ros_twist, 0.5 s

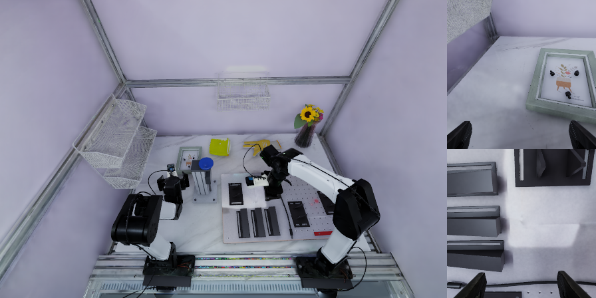R 273 -102 124, -4 21 -98, 100 4 -3, 67. L 375 347 95, 89 32 -33, 29 -95 -12, 95. Camera -117 64 879, 65 3 -76, 2 -100 -3

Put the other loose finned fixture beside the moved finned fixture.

right_twist: {linear: {x: -0.044, y: -0.141, z: 0.000}, angular: {x: -0.16, y: -0.01, z: 0.00}}
right_gripper: {position: 0.068}
left_twist: {linear: {x: 0.000, y: 0.000, z: 0.000}, angular: {x: 0.00, y: 0.00, z: 0.00}}
left_gripper: {position: 0.095}
